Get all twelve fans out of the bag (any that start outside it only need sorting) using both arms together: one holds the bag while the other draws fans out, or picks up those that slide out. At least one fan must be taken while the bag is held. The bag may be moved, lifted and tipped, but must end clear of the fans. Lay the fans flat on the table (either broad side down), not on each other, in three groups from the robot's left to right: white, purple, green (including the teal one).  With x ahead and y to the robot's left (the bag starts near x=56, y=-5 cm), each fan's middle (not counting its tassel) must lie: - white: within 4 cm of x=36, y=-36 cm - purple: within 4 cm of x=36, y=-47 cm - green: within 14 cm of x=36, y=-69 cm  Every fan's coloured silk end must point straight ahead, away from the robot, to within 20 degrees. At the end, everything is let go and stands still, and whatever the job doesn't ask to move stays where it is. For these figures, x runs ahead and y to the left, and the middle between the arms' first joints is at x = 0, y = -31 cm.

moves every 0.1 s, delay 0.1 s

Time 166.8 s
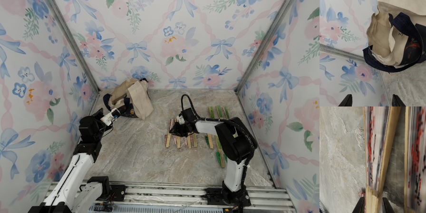C551 R517706360438577517576564492021 L425654365493527596548585480049

R561425485510501479500 L499498501
R579434481513502471500 L500498501
R590445477514502465500 L500498501
R597459473511502461500 L500498501
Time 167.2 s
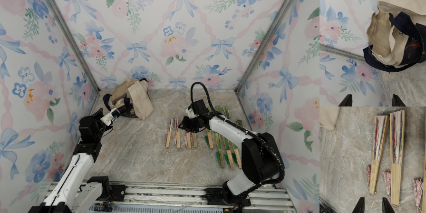C551 R532683356450582527585553496021 L424654365493527596548585480049

R600467472509501459500 L500498501
R597473474508501459540 L500498501
R594476476507501461540 L500498500
R571482483505501470521 L500498500
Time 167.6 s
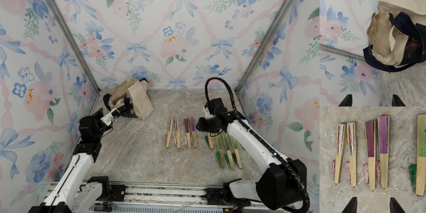C551 R558673350480591537597523497050 L424654365493527596548585480049

R551488488503501479500 L500498500
R530494492501500487500 L500498500
R519495493501500491500 L500498500
R514495493501500493500 L500498500
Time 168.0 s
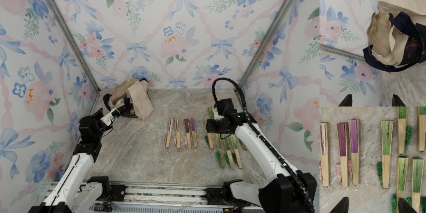C551 R570671347496592540600506497060 L424654365493527596548585480049

R512495493501500495500 L500498500
R511494493501501495500 L500498501
R510494493501501496500 L500498501
R509495495501501496500 L500498500
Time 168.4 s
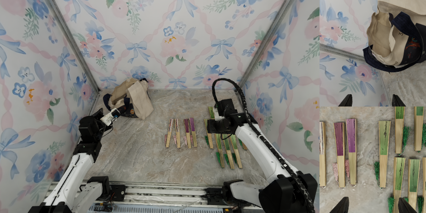C551 R572670347498592540600503497060 L424654365493527596548585480049

R507497497
R504500498
hold
hold
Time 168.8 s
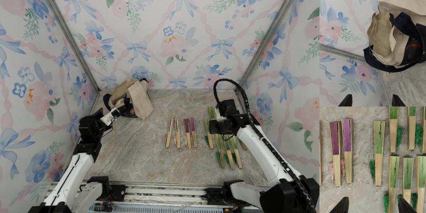C551 R574669346501591540600500497060 L424653365493527596548585480049

hold
hold
hold
hold
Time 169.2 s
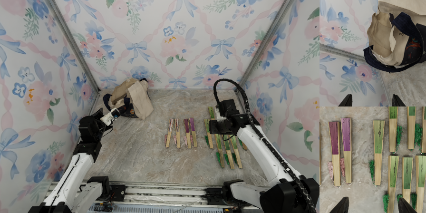C551 R574669345501592540600500497060 L424653365493527596548585480049

hold
hold
hold
hold
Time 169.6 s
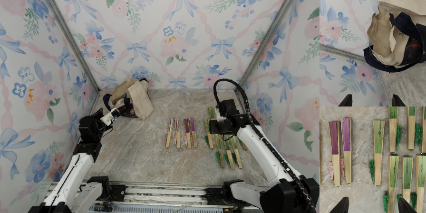C551 R574669345501592540600500497060 L424653365493527596548585480049

hold
hold
hold
hold
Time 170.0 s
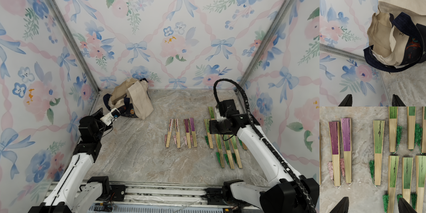C551 R574669345501592540600500497060 L424653365493527596548585480049

done
